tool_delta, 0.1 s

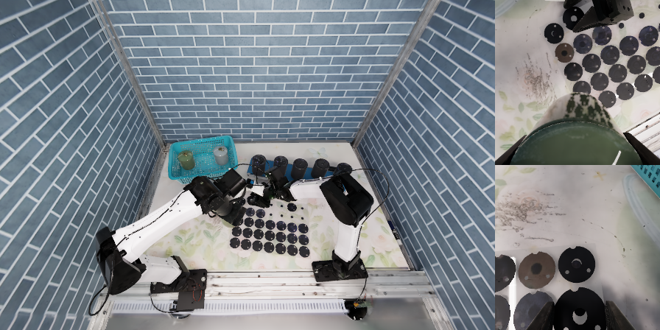R 16 838 474, -71 69 14, 20 0 98, 44. L -69 682 331, 16 95 26, 85 0 -52, 78. Camera 883, -1 78 63, 100 1 0

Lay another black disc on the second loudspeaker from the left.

R543513459498503498494 L500500500500500500489
